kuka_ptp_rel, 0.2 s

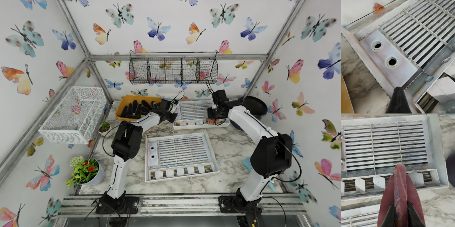R joints 13 106 92 -46 11 11, 457 -230 163, 51 -7 -85, -3 -100 6, 17. L joints -26 131 99 -14 9 8, 528 18 71, 56 -44 -71, -62 -79 0, 0. Camera -53 42 802, 63 0 -77, -1 -100 0

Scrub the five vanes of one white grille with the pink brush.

R: PTP_REL {A1 -0.18, A2 0.13, A3 0.13, A4 0.14, A5 -0.35, A6 -0.03}
R: GRIP(0.0)
L: PTP_REL {A1 -0.09, A2 0.05, A3 0.03, A4 0.02, A5 -0.06, A6 -0.07}
